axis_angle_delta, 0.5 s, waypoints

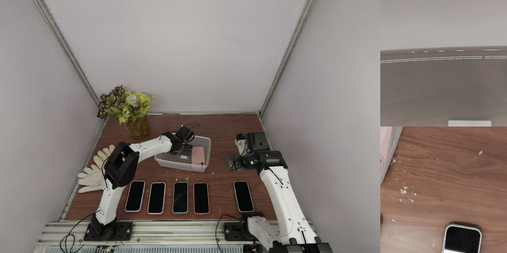R 239 -282 199, 45 10 -89, 17 -99 -2, 92. L 405 0 49, 43 -4 -90, -20 -98 -5, 93. Camera -132 -70 871, 66 1 -75, 0 -100 -2

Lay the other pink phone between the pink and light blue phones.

right position: -0.1 -0.3 0.6; rotation: -0.64 -0.69 0.34 1.8; gripper: 9.2
left position: 0.5 -0.4 1.3; rotation: -0.92 -0.39 0.00 2.6; gripper: 9.4
